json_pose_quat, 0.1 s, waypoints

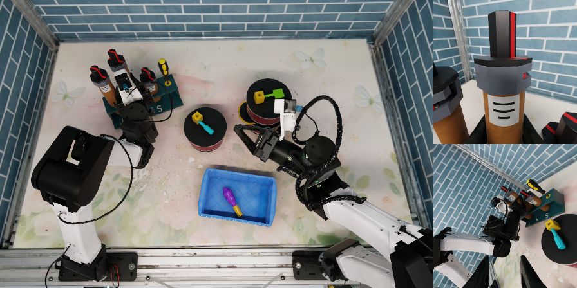R 298 -65 219, 53 85 -1, 44 -29 -85, 34. L 493 250 139, 92 40 3, 40 -92 1, 37. Camera 10 -12 845, 37 1 -93, 0 -100 -1
{"right": {"position": [0.298, -0.065, 0.219], "rotation": [0.598, -0.711, 0.003, -0.371], "gripper": 0.034}, "left": {"position": [0.493, 0.250, 0.139], "rotation": [0.143, -0.682, -0.148, -0.702], "gripper": 0.037}}

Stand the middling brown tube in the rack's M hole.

{"right": {"position": [0.298, -0.065, 0.220], "rotation": [0.600, -0.711, 0.002, -0.368]}, "left": {"position": [0.493, 0.248, 0.119], "rotation": [0.136, -0.700, -0.134, -0.688], "gripper": 0.026}}
